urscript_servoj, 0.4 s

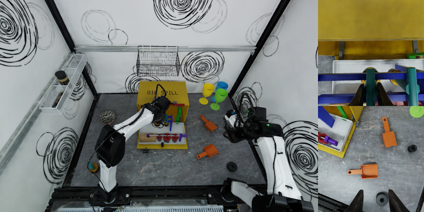R joints -13 64 68 -70 -15 -30, 244 -313 231, 43 17 -89, 35 -94 0, 39. L joints -37 111 93 -47 -16 -33, 402 60 152, 49 -3 -87, -3 -100 2, 20. Camera -119 63 901, 64 -2 -77, -1 -100 1
servoj([-0.2328, 1.1122, 1.1844, -1.2257, -0.2590, -0.5215]) # right
rq_move(144) # right
servoj([-0.6465, 1.9300, 1.6280, -0.8244, -0.2844, -0.5715]) # left
rq_move(200) # left

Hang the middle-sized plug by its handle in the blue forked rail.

rq_move(143) # right
servoj([-0.6504, 1.9301, 1.6153, -0.8211, -0.3023, -0.5720]) # left
rq_move(236) # left
